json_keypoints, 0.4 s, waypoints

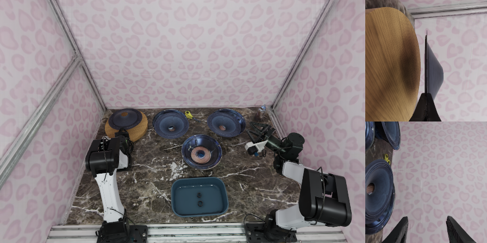R 390 -264 241, 75 67 0, 0 0 100, 49. L 509 394 82, 95 28 -13, 13 0 99, 2. Camera -118 65 906, 64 -1 -77, -2 -100 0
{"right": {"points": [300.3, -344.1, 240.9, 390.0, -264.3, 206.7, 389.9, -264.3, 275.5]}, "left": {"points": [394.4, 361.3, 97.8, 510.3, 394.3, 93.4, 507.3, 394.4, 71.5]}}

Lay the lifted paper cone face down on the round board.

{"right": {"points": [300.3, -344.2, 241.1, 390.0, -264.4, 206.4, 389.8, -264.4, 276.3]}, "left": {"points": [390.0, 362.4, 81.2, 504.9, 397.4, 71.5, 501.3, 397.2, 50.9]}}
